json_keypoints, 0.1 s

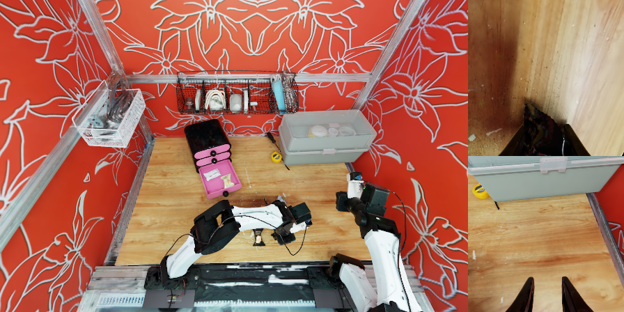R 264 -363 162, 76 -8 -64, -10 -99 1, 31. L 153 -134 17, 4 -20 -98, -97 -23 0, 34. Camera -122 69 874, 64 0 -77, 0 -100 -1
{"right": {"points": [173.1, -352.8, 238.9, 267.1, -337.5, 161.6, 261.9, -388.1, 161.9]}, "left": {"points": [147.7, -109.4, 134.0, 126.6, -139.9, 16.7, 179.4, -127.3, 16.5]}}

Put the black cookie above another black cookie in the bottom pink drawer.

{"right": {"points": [173.2, -352.8, 238.9, 267.0, -337.8, 161.4, 261.8, -387.6, 161.7]}, "left": {"points": [146.5, -107.5, 156.5, 125.7, -138.0, 39.3, 177.9, -125.5, 39.0]}}
